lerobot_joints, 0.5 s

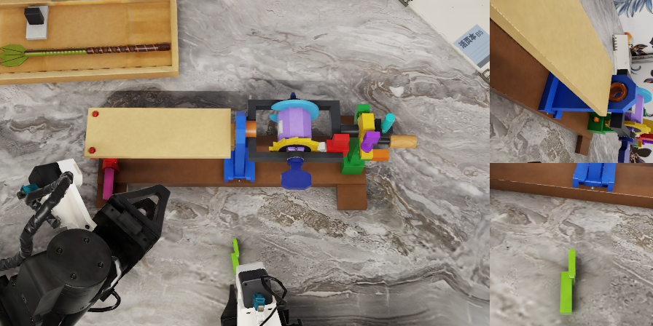R joints 93 98 37 -14 59 73, 132 -28 39, 85 17 -51, 19 -98 -2, 31. L joints -56 57 18 10 -23 -85, 222 85 126, 77 -46 -44, 21 -47 86, 30. Camera -4 -6 834, 36 -2 -93, 1 -100 3
{"right_j1.pos": 93.2, "right_j2.pos": 97.7, "right_j3.pos": 36.8, "right_j4.pos": -13.6, "right_j5.pos": 59.1, "right_j6.pos": 73.1, "right_grip.pos": 32, "left_j1.pos": -56.2, "left_j2.pos": 56.7, "left_j3.pos": 18.2, "left_j4.pos": 9.8, "left_j5.pos": -22.7, "left_j6.pos": -84.6, "left_grip.pos": 32}

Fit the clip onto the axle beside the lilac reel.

{"right_j1.pos": 95.5, "right_j2.pos": 103.4, "right_j3.pos": 38.6, "right_j4.pos": -13.4, "right_j5.pos": 63.7, "right_j6.pos": 76.6, "right_grip.pos": 33, "left_j1.pos": -54.6, "left_j2.pos": 55.5, "left_j3.pos": 16.3, "left_j4.pos": 17.5, "left_j5.pos": -20.8, "left_j6.pos": -84.2, "left_grip.pos": 33}
